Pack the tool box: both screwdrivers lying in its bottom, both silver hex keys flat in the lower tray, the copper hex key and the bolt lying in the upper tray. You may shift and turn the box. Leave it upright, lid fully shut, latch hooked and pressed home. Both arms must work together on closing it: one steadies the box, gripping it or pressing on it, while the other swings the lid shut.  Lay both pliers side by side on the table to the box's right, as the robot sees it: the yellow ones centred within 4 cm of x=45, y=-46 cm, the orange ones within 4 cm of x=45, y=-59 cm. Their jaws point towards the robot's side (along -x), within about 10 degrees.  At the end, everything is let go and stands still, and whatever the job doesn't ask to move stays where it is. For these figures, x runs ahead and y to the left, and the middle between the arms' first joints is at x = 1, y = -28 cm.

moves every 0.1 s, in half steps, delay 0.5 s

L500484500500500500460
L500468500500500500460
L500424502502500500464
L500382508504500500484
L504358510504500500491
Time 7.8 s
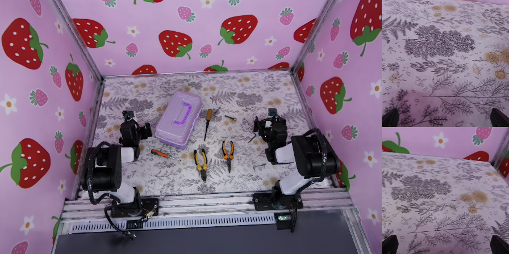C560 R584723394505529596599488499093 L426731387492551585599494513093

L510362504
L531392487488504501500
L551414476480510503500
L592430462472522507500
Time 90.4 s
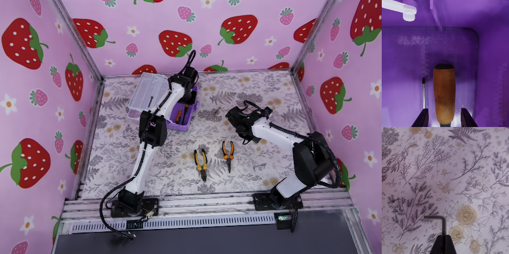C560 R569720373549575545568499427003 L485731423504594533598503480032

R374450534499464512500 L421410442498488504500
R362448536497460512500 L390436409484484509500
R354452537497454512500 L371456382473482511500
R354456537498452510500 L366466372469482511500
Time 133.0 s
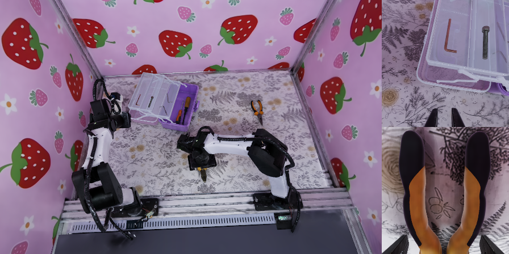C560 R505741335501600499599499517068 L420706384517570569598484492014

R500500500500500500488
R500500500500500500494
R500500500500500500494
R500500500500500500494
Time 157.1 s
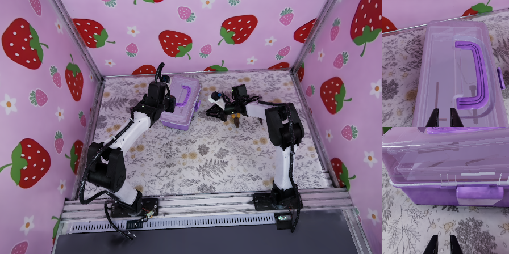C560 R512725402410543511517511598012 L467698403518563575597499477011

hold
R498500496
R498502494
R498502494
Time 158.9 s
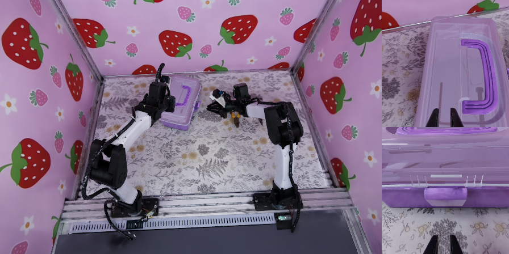C560 R512727409411541521524504597012 L466702405516564575598500479011

R469480527506504500500 L500526496
R469484523506504500500 L498526492
R469486521 L498526490
R487494511 L498526490
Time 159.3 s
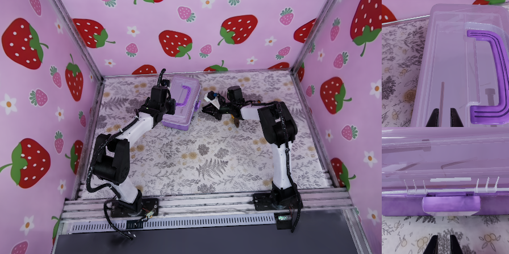C560 R506730409411540521525505597012 L466709407516564575598500479011

R504500506 L499526488
R510504504 L497526488494502502500
R512506503 L497526488494502504500
R502508502 L497524486492502504500
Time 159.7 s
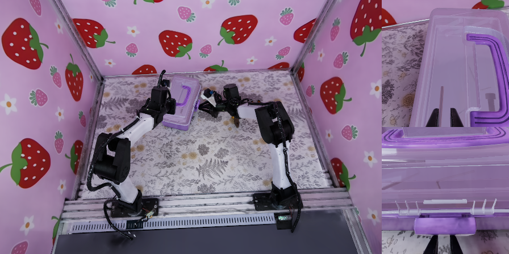C560 R501728412411539523526503596012 L466709408516562577598499479011

R494506506 L497524486490500504500
R488502509 L497524484490500504500
R481504511 L497524484490500504500
R479500517 L497524486490500504500
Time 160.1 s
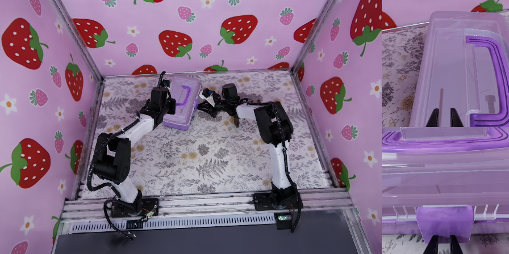C560 R501729411411540523526504596012 L467709408517560578598500479011

R473492519506500500500 L497524486490500502500
R475488517508500500500 L497524486490500502500
R479484513508500502500 L497522486490500502500
R483482511508500502500 L497520486490500502500
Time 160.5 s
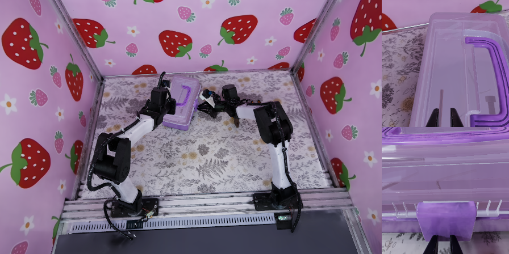C560 R501730411411540522526505596012 L467709408517559579598500478011

R486482509508500502500 L497520488490500502500
R486482509508500502500 L497518488490500502500
R486482509508500502500 L496518490492500502500
R486482509508500502500 L496520490492500502500
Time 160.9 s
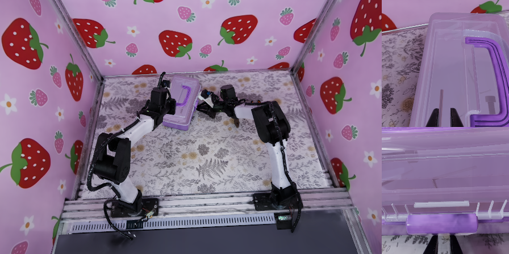C560 R499732412411541523527505596012 L467709408517559579598500478011

R488484509508500502500 L498518490492500502500
R490486506506500502500 L500518490492500502500
R492488504 L500518490492500502500
R494488502 L498518492492500502500
R494490502 L498518492492500502500
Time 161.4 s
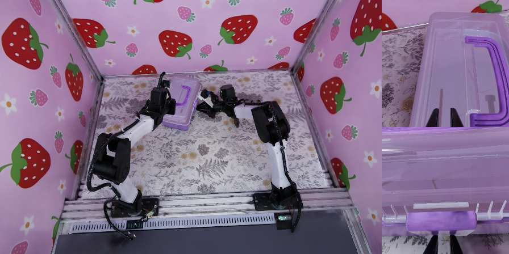C560 R499731413412541523527504596012 L466709408517559579598500479011

R496490500 L498518492492500502500
R496490500 L500518492492500502500
R496492500 L500518494492500502500
R496492500 L500518494492500502500
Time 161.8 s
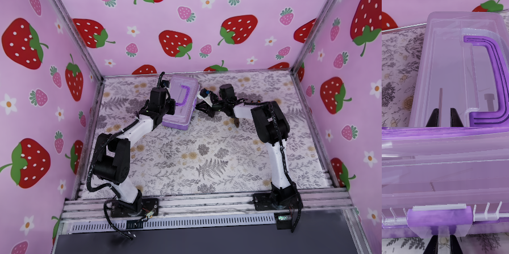C560 R498731414412541524528503596012 L466709408517560579598500479011

R496492500 L500518494494500502500
R496494500 L500518494494500502500
R498494498 L500518494494502502500
R498496498 L502518494492502502500
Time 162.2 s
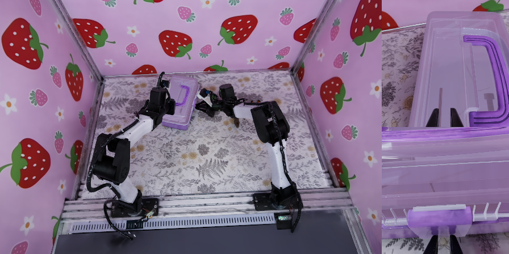C560 R498731414412540524528503596012 L466709408517560579598500479011

R498496498 L502518492492502502500
R498498498 L502518494492502502500
L502518494494502502500
L502518494494500502500
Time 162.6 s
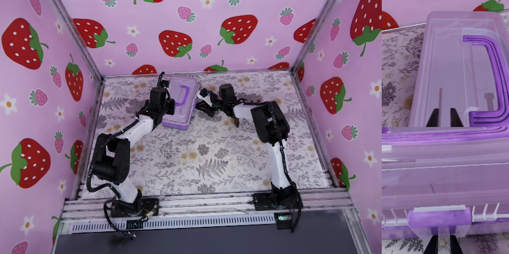C560 R498730414412540525528502596012 L466709408517560579598500479011

L502518494494502502500
L502518494494502502500
L502518494494502502500
L502518494494502502500
L502518492494502502500
R500502496 L502518494494502502500
R516502493 L504508494494502502500
R531502487 L504498492494502502500
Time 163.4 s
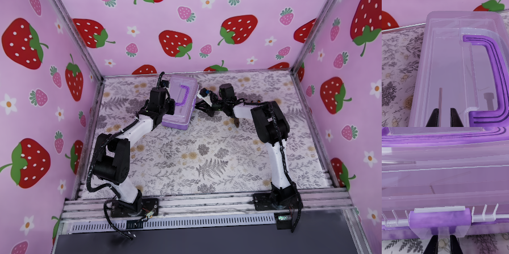C560 R498730414412539525528502596012 L465709408516560579598500479011

R555492480 L504478494494502502500
R579484476498500496500 L504460494494502500500
R597472474496502492500 L504442496
R611466483495506488500 L504424500
R601484485489508487500 L506420508508500496500
R585510478485508485500 L507414516514500497500
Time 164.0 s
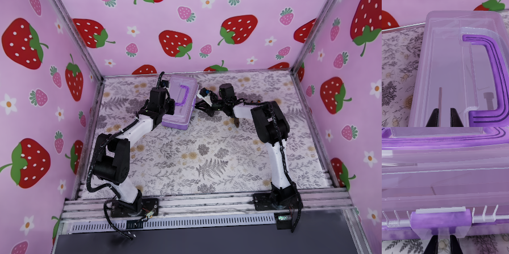C560 R497729413410538523525502597012 L465709407516561577598500479011

R561536475479506485500 L509414524520500495500
R551548476479508485500 L511412531526500493500
R547546482479508487500 L512412535528498491500
R547542486480510489500 L512412537530498491500
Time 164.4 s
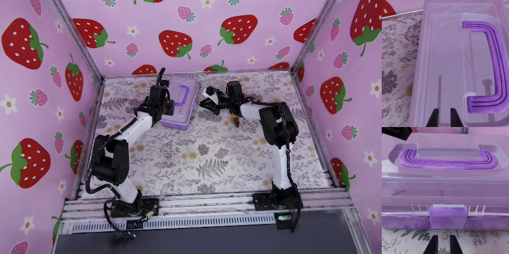C560 R506718412409534524524495597012 L464709403515570570598501478011

R545538488482510489500 L512412537530498491500
R545538488482510489500 L512412537530500491500
R538532492484510489500 L514414537531500489500
R526520495488508491500 L514414539533500489500
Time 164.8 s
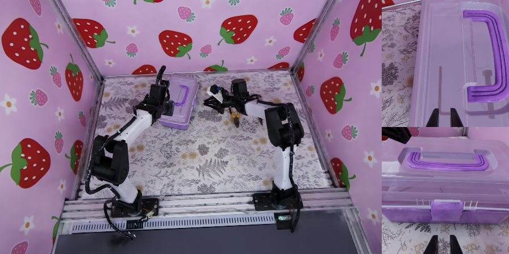C560 R508717410409536522522496597012 L464709402514573567598501478011

R512512497494504494500 L514420537531500489500
R506508498496502496500 L513436533526500491500
R502508498 L511456529520500493500
R502506500 L509476522514500495500
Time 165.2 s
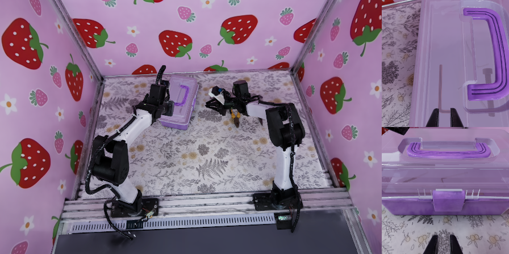C560 R512721409411539522524500597012 L464709402514574566598501478011

L505486516510500496500
L503492512508500498500
L502498506
L500504502
